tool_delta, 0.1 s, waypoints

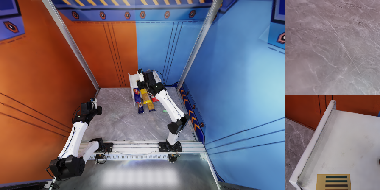R -29 481 548, -46 46 76, 86 1 52, 28. L -413 680 410, -10 69 72, 99 0 14, 44. Camera 890, 0 76 65, 100 1 0

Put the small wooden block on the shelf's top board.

R499514545505491496472 L500500500502500500499
